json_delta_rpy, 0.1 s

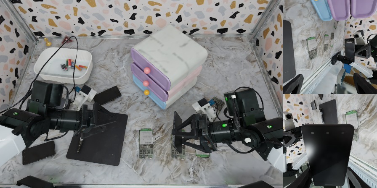R 167 -109 169, 2 86 -51, -21 -49 -85, 57. L 203 112 168, 13 -85 -51, 1 -51 86, 89. Camera 7 -5 697, 50 3 -87, 3 -100 -2

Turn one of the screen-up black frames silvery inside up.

{"right": {"position": {"x": -5.3, "y": 11.4, "z": 8.8}, "rotation": {"roll": 3.8, "pitch": -0.1, "yaw": 0.4}, "grip": 0.18}, "left": {"position": {"x": -2.7, "y": -6.9, "z": 8.4}, "rotation": {"roll": -3.8, "pitch": 0.2, "yaw": -0.1}}}
